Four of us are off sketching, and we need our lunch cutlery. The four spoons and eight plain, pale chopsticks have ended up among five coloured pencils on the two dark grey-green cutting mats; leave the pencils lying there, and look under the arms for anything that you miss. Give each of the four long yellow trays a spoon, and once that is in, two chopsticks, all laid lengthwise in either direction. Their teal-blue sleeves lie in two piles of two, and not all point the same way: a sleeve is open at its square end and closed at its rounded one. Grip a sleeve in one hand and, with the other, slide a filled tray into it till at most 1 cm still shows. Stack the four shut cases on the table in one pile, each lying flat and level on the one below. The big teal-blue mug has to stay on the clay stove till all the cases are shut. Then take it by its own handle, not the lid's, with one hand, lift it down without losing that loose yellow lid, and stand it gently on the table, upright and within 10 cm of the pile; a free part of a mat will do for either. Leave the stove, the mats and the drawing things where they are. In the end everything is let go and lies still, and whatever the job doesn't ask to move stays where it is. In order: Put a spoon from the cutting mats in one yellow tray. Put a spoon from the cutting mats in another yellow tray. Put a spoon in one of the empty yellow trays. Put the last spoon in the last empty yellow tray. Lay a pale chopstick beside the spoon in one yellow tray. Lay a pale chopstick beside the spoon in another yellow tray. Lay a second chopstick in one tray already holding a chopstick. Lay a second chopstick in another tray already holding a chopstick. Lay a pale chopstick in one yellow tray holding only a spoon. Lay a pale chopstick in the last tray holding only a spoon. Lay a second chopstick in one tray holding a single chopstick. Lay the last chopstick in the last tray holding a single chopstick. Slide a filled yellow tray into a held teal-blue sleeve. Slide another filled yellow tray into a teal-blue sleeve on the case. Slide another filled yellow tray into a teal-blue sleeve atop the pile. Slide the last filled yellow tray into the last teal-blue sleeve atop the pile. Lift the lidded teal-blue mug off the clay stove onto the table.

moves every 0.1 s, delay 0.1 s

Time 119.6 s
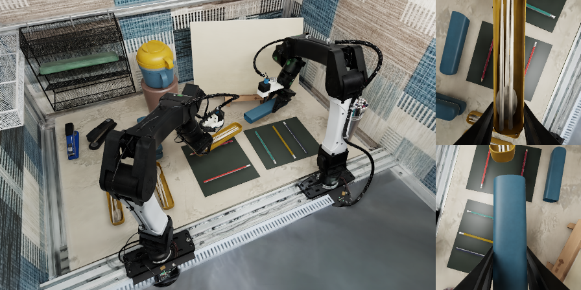C547 R552679461459587471440498580045 L493679410526594524566501425041

R501501498 L516499511502502496490
L517499511502502496490
L516499510502501496490
L514498509502501496490
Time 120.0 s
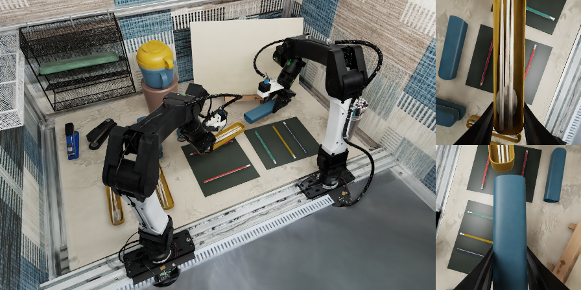C547 R552679461459586471440498580045 L495680412526593524565501424041

L511497506502500497490
L510497505501500497490
L509497505501500497490
L509497505501500497490
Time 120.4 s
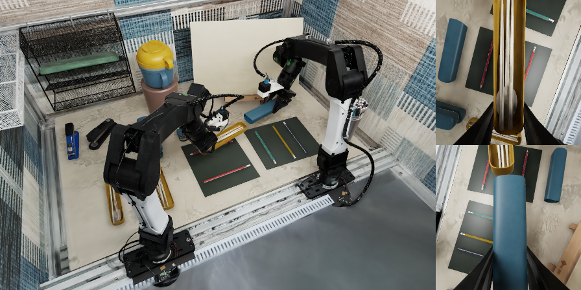C547 R552679461459586470440499580045 L496680413527593524565501424041

L507497504501500497490
L506498502
L504499501
L502500500
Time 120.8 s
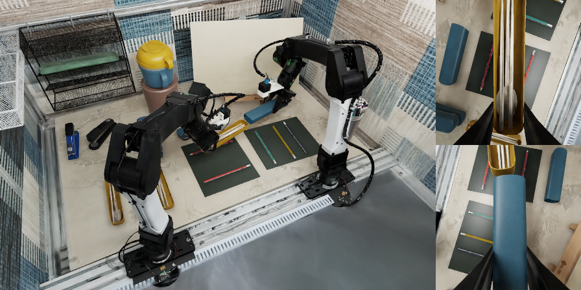C547 R552679461459586470440499580045 L498679414529592525565500424041

hold
hold
hold
hold
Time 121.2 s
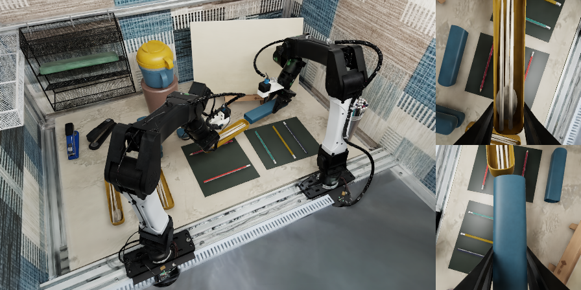C547 R552679461459586470440499580045 L498679414530592525565500424041

R500502500499500499490
R500504500
R500504500
R500504500
R500504500
R500504500
R500504501
R499503501
R499503501
R500502501
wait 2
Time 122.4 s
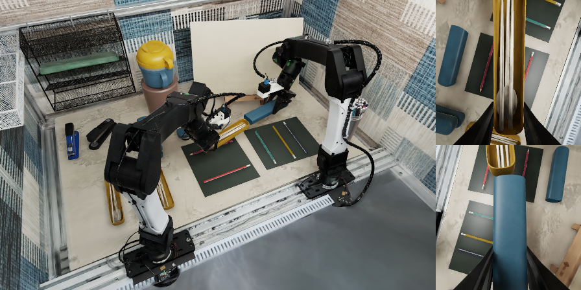C547 R552680461459586469440500580045 L498679414530592525565500424041

hold
R496501498500498500490
R492500495500496500490
R493500495500496500490
R491500494500496500490
R492499494500496500490
R492499494500496500490
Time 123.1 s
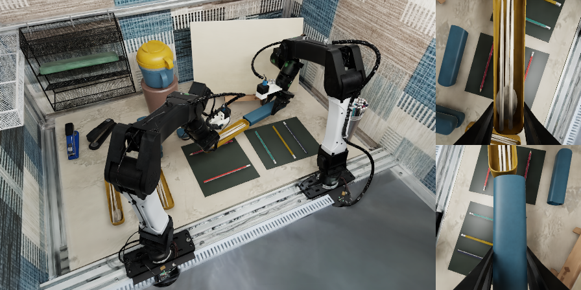C547 R551680459460586468438501578045 L498679414530592525565500424041

R492499493500496500490
R492498493501496500490
R492498494501496500490
R494498496501497500490
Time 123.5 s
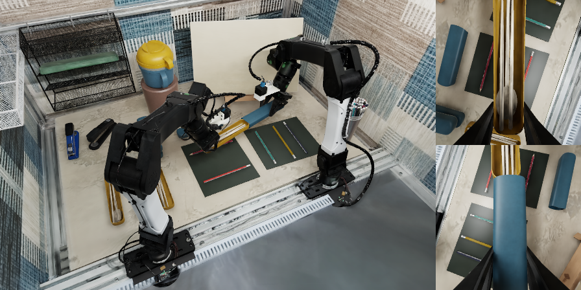C547 R548680457462586466435501576045 L498679414530592525565500424041

R497498498
R498498499
R499498499
R499498499
hold
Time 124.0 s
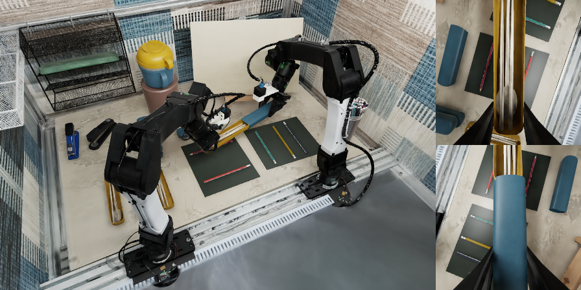C547 R548680457462586466434501575045 L498679414530592525565500424041

hold
hold
hold
hold
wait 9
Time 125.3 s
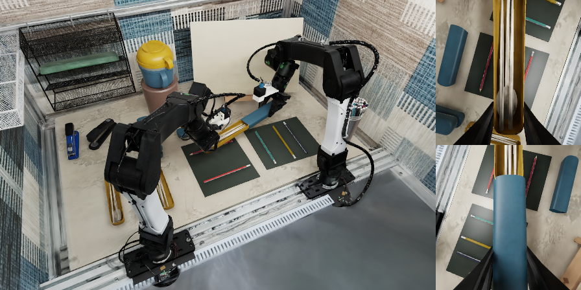C547 R548680457462586466434501575045 L498679414530592525565500424041

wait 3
L511500510
L522501520
L524500522
L528498526
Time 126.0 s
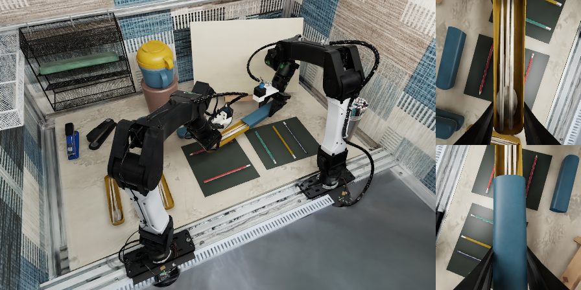C547 R548680457463587466433501575045 L503680418530592524564499423041

R498499500 L529498526501498499490
R498499500 L529498527
R498499500 L531499529
R498499500 L532498530500498499490
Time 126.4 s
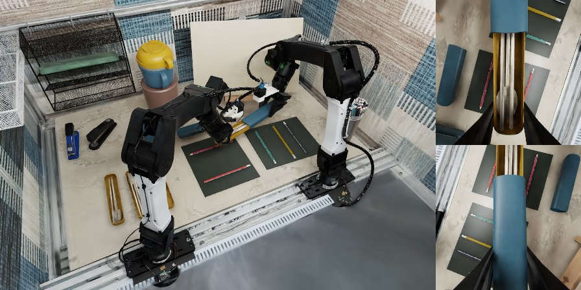C547 R548680457463587466433501575045 L511681426530592524564499423041

R498499500 L523498522
L512499511499498500518
L502499502499498500518
L500499500499498501517
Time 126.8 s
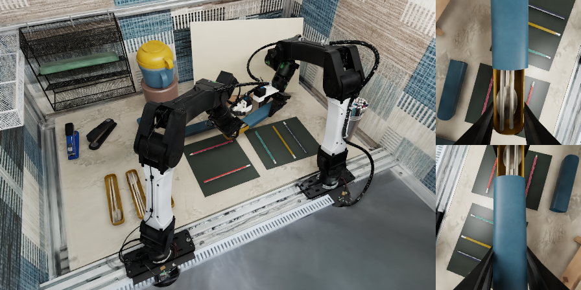C547 R548680457463587466434501575045 L517681431531592525564499423056

L501498500
L500499500
hold
hold
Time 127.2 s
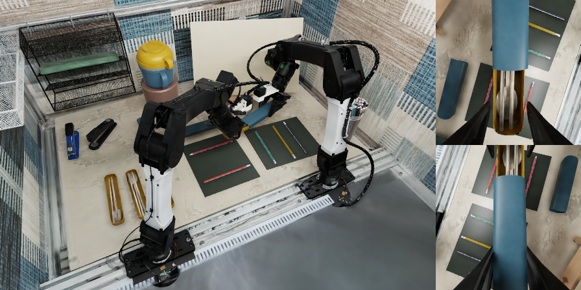C547 R548680457462586466434500575045 L517680431531592525565499424058

L495502496502499497500
L490503491505500494500
L485503486508500490500
L483492486512500487500
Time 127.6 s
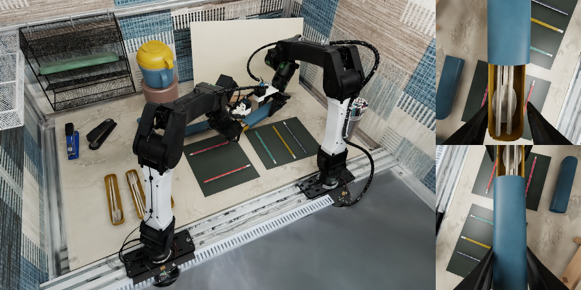C547 R548680457462586466434500575045 L514686427531592524565498424058

L484483492516500483500
L486482494518501482500
L488485494518503482500
L490487493517504483500
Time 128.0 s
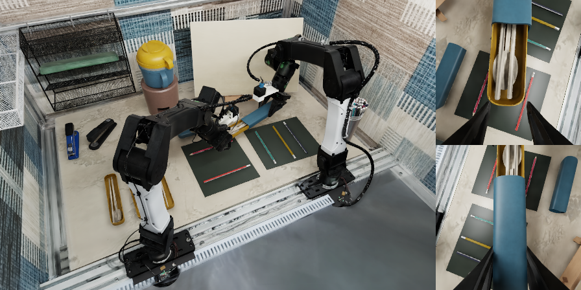C547 R548680457462586466434500575045 L507685421541585534568497427058

L496486499514504487500
L502485503512504491500
L506485505510504494460
L504489502507504496460
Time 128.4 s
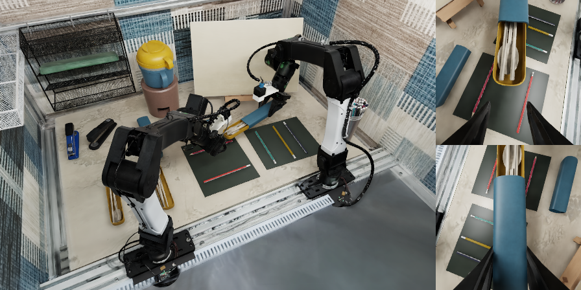C547 R548680457462586466434500575045 L505684421548578541568497426040

L502491500505504497469
L502491499505504497490
L501493499504503497495
L500495500503501498500
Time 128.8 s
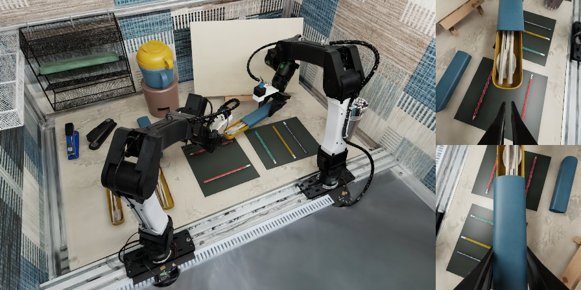C547 R548680457462586466434500575045 L506682421551575542565498424008

L499498500
hold
L508501508
L518500516
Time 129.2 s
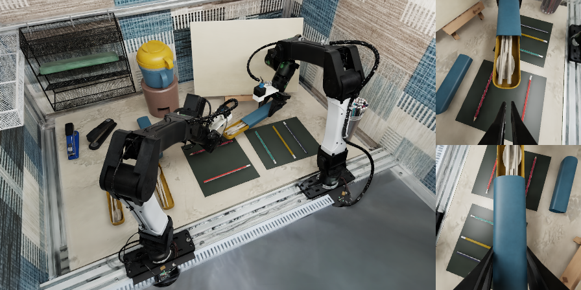C547 R548680457462586466434500575045 L506682421552574543565499424008

L527500525
L533500531
L531500531
L527500529500496501500
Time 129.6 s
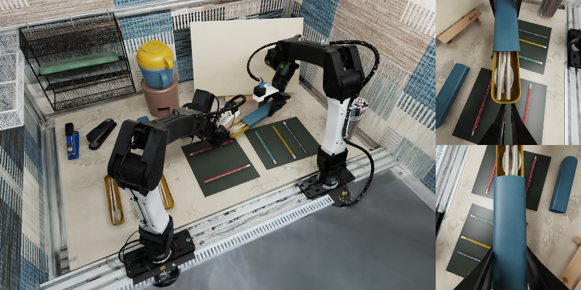C547 R548680457462586466434500575045 L515681428553574541563498422008

L522500525500496501500
L518502521499496502500
L515503518499496502500
L513504515499496502500
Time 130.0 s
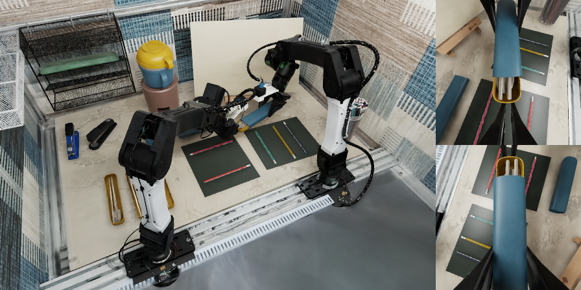C547 R548680457462586466434500575045 L521680434554573543563499422008

L510505511498497502500
L509506510498497502500
L509506511498497502500
L509507510498497502500
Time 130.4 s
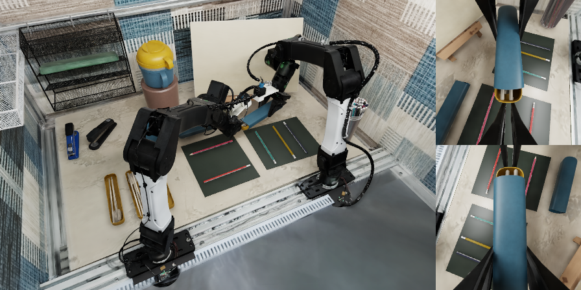C547 R548680457462586466434500575045 L523680437553573543563499423008

L510507509497497502500
L509507508497497502500
L508506507498497502500
L506506505498497502500
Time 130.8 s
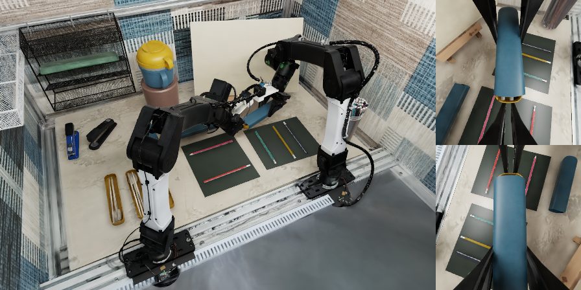C547 R548680457462586467434500575045 L525680438553573543563499423008

L504507504498497502500
L504507504498497502500
L504507504498497502500
L503506504499498501500
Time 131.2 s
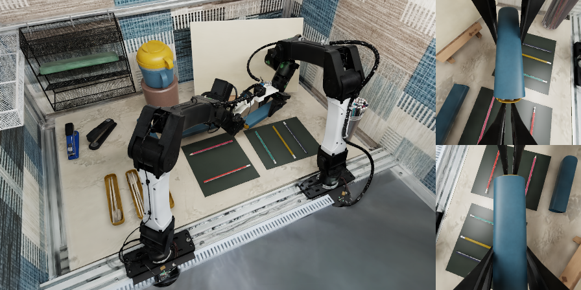C547 R548680457463587467434500575045 L525681438552574542564499423008

L502502504
L502499503
L502497503
L502496503
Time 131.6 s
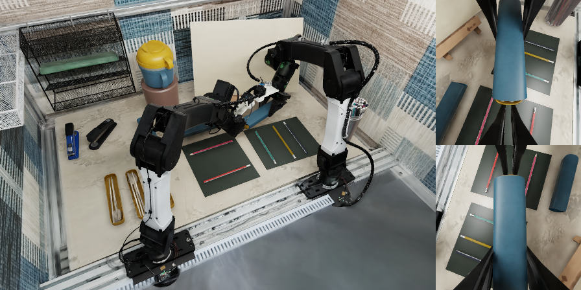C547 R548680457463587467433500575045 L525683438551576542565498424008

L502496503
L502496503
L502496503
L502496503
L502496502
L502497502
L502497502
L502497502
L502497502
L502497502
L502497502
L501497502
L501497502
L501497502
L501497502
L490496492500498499500
L479496482500497499500
L476496479500497500500
R489501492500502500490 L467499470497491500540
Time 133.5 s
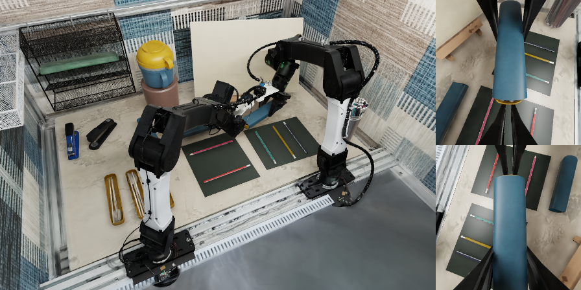C547 R547679456461585465434501575045 L524681437552572546566500425008

R481503489502504499490 L460509464492485502540
R480505489504505498490 L459519461488483503540
R475505490506508499490 L456524461486480505522
R471506493507511499490 L454526461486478505513
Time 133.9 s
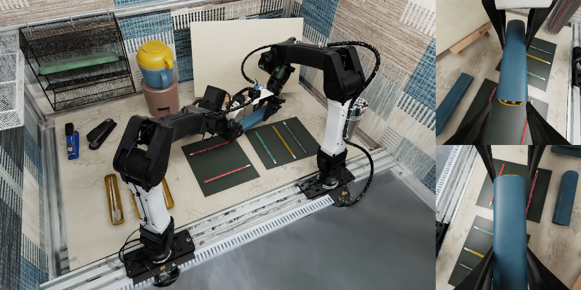C547 R540679448460583462434503575045 L518678431550570552573498432066

R471507494507511499490 L454527462486479505500
R468509495507512500490 L452528460485478506500
R466511497508514500490 L451528460485476506500
R468511500509513501490 L453530460484477506500
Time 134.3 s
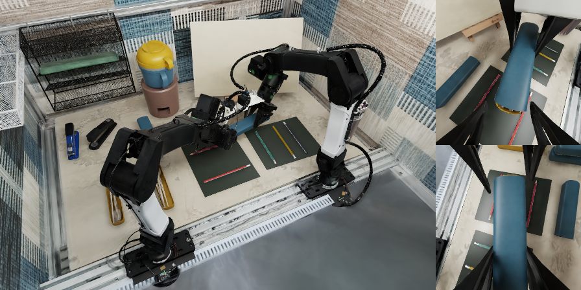C547 R531680439458583463439504579045 L510679424542570557583495445068

R465510500509514501490 L451532457483477506500
R463510502510515502490 L450534455483476507500
R465510504511514502490 L451535455482477507500
R464511504512515502490 L449535453482477507500
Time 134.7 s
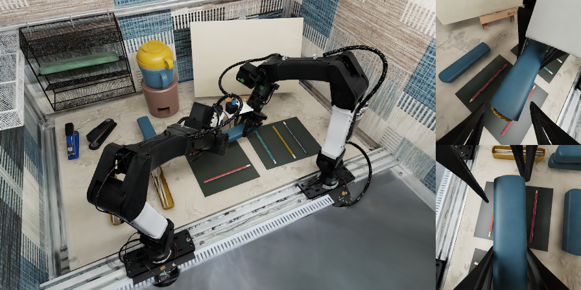C547 R521682430456582464443506582045 L502680417533572561592491461068

R462512506512516502490 L448536452482476507500
R463511508513516503490 L449537452482477508500
R467515512513514503490 L447537450481476508500
R470521517513514504490 L445538448480475508500
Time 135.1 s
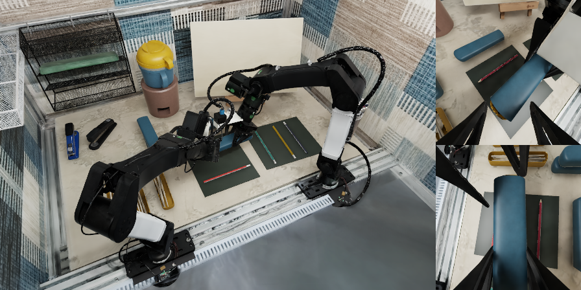C547 R513686423455583467449506586045 L494681410524574563597487478068

R478519522512512503490 L453537454481479508500
R481517524512511503490 L459535459482483509500
R484521526512509503490 L457536456482482508500
R485529525512508503490 L450538448481478508500
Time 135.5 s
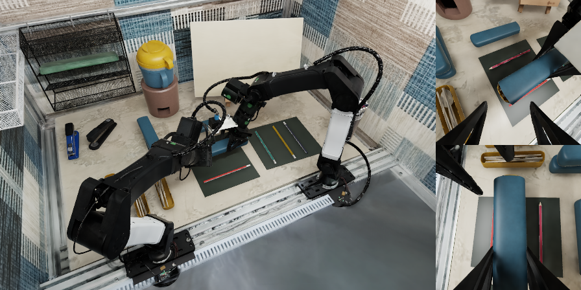C547 R510689422453583471454505588045 L488683405516577562599485493068

R488527523511507502490 L454535452482481508500
R488522523511506502490 L461533457483484509500
R487520524512506503490 L458537454482483509500
R487524524512505504490 L452540447480479509500
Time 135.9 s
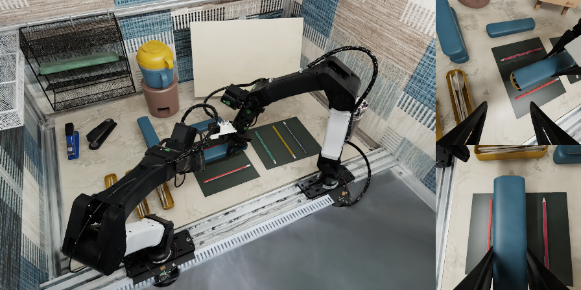C547 R510695422453583471455505589045 L481685400509579561598483506068

R489524523511505503490 L456537451482482509500
R490522523511505502490 L461534455482484509500
R488513524512505503490 L463536455482485509500
R488508524512505504490 L461538453481484508500
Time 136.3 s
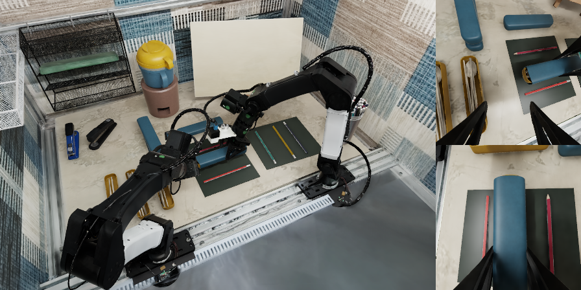C547 R510700422453583471455506589045 L475688395502581559597483520068

R490508523512505503490 L461538453482485508500
R491509522511505502490 L465536455482487508500
R492509522511505502490 L471536458483490508500
R492508522511505502490 L475536461483492508500
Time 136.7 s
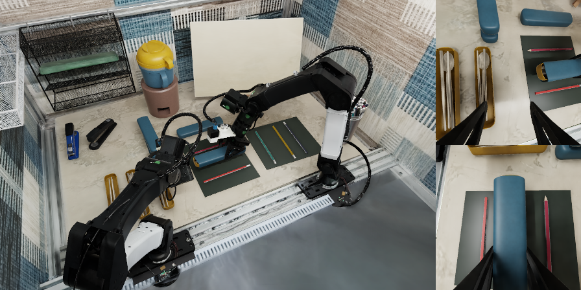C547 R509700423452583472455504589045 L469691391497582557594483530068

R493507521510505501490 L477536463484492508500
R493504518509505502490 L477534464484493508500
R494501515507504502490 L478532466485493508500
R495499511505502502490 L478531467486493508500
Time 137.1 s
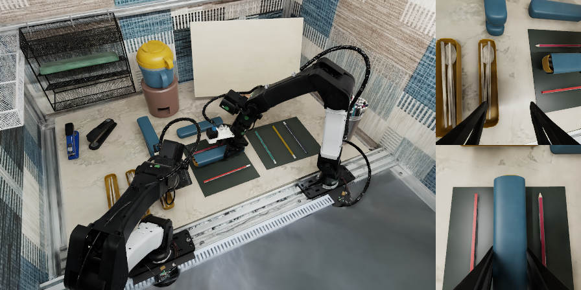C547 R508702426451585479457498590045 L468695389495584554593484533068

R497499506 L479530468486493507500
R499499503 L480527469487494507500
L481524470487494507500
L482523470487495507500
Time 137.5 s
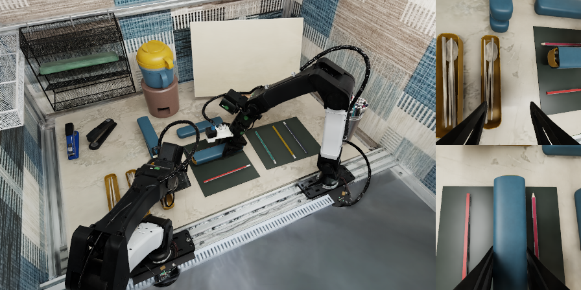C547 R507702427450585482458495591045 L467696388494584553593485534068

L482524470487495507500
L482524470486496508500
L484521472487496507500
L488516476488498506500
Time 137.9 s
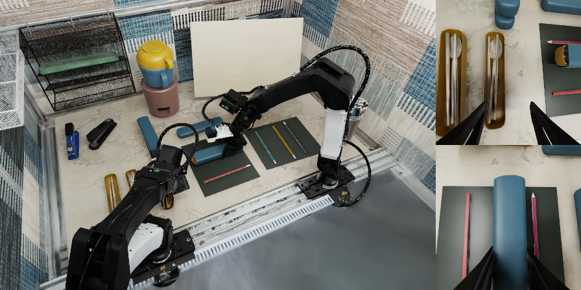C547 R507702428450585482458495591045 L465699386491585551592487537068

L492512480490499504500
L495509484492499503500
L497506488494500501500
L499504492497500501500
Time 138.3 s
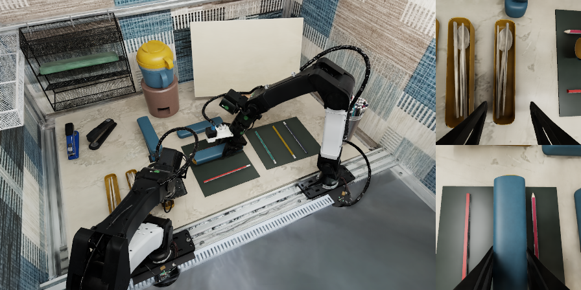C547 R507702428450585482458495591045 L463702381486589544592494540068

L500502496
hold
hold
L501499502
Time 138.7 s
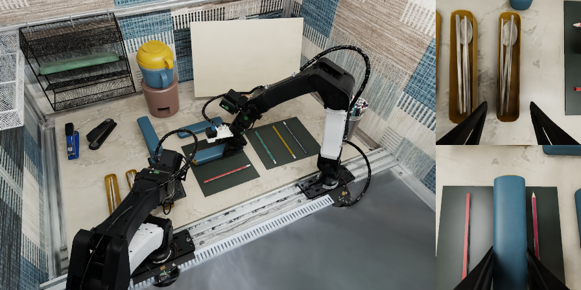C547 R507702427450585482458495591045 L462702380486589543591495540068

L501499502
L501499502
L501499502
L501499502
L501499502
L501499502
L501499501
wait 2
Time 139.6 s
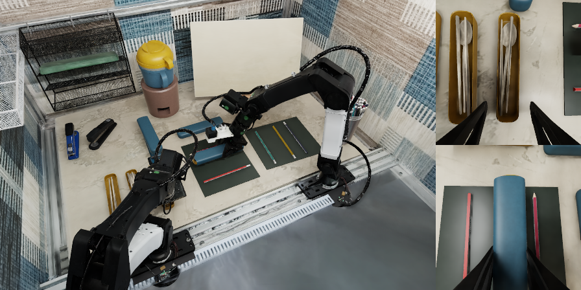C547 R507702427450585481458496591045 L462702380486589543592495540068

R499504500499500499490
R499509500499500498490
R500513500498500497490
R501514500498500497490
R501510500499500497490
R500508500
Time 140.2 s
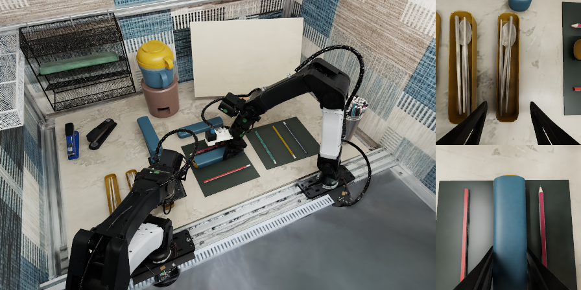C547 R508707427454586479458500591045 L462702380486589543592495540068

R499504500
R499503501500500499490
R500503502500500499522
R500503502500501499522
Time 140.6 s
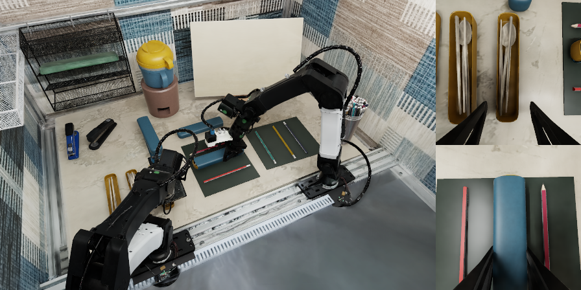C547 R508707427454586478457500590047 L462702380486589543592495540068

R501503501500500499519
R501503500
R501503500
R501502500
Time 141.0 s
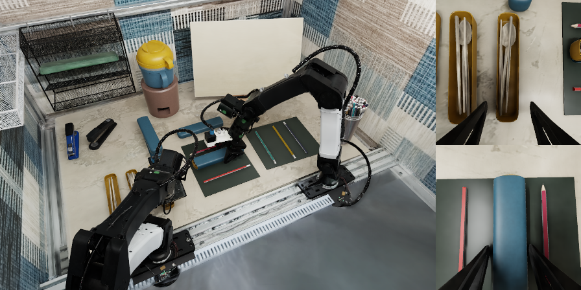C547 R508708427455586478457500590065 L462702380486589543592495540068

R501485501
R501470501
R498454504
R498444507
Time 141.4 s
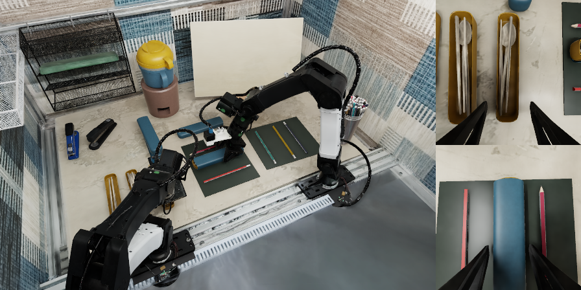C547 R507703427456587478457501590065 L462702380486589543592495540068

R493451517503500499505
R492466525503500496505
R496484522502500494500
R497500525502501491500
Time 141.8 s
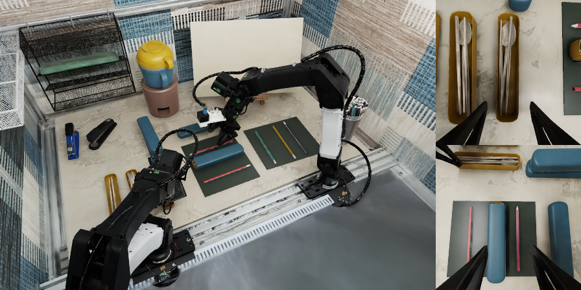C547 R499686435451585481457495590070 L462702380486589543592495540068

R497508527502500489500
R497505524502500491500
R493502529504500493500
R493502531504500493500
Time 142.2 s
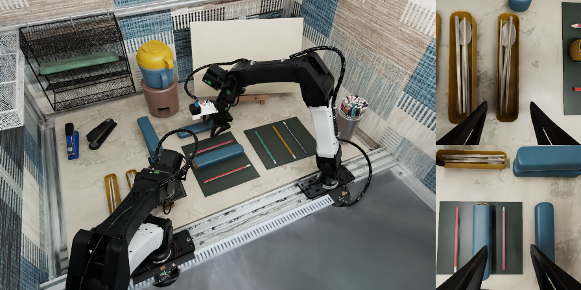C547 R495687443456588482457497590070 L462702380486589543592495540068

R495503524504500493500
R495507526504500493500
R495508526503500492500
R490510531504500492500
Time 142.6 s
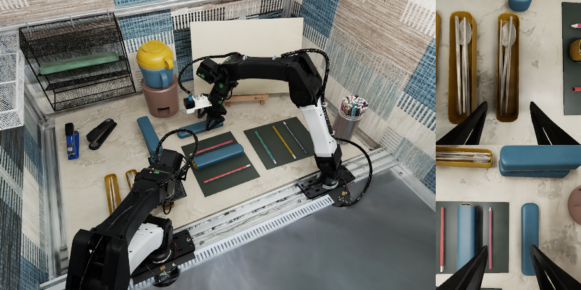C547 R489687451459590484456495590070 L462702380486589543592495540068

R490512533504501492500
R500512521503501492500
R504515516502500492500
R505516513501500493500
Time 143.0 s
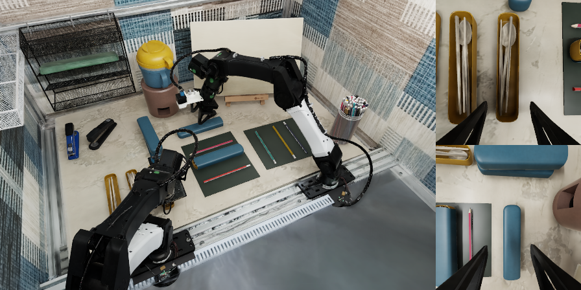C547 R484689460461591487456493590070 L462702380486589543592495540068

R500516515502500494500
R502515513502501494500
R505515509502501495500
R507514505501501495500
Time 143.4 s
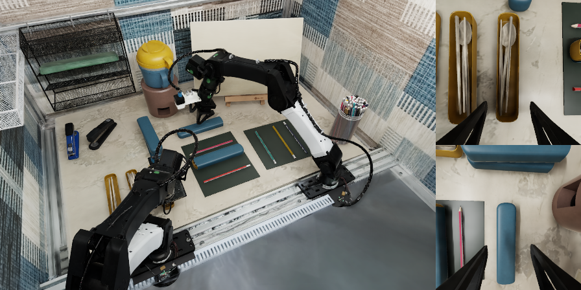C547 R482693463462592488456493589070 L462702380486589543592495540068

R506514505501501496500
R506517504501501495500
R506520505501501495500
R506521505501501495500
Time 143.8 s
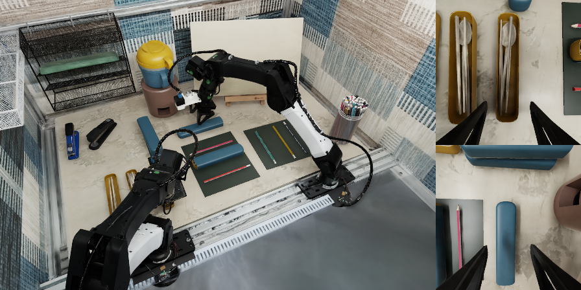C547 R482694464463592488456494589070 L462702380486589543592495540068

R506519505501501496500
R506516504501501496500
R506514504501501496500
R506512503501501497500
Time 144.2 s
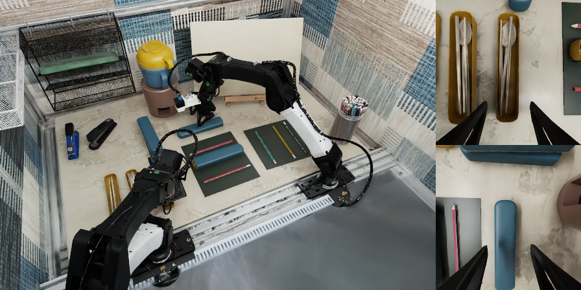C547 R482696464463592488456494589070 L462702380486589543592495540068

R506512503501501496500
R507512503501501496500
R506509503501501497500
R506509503500501497500
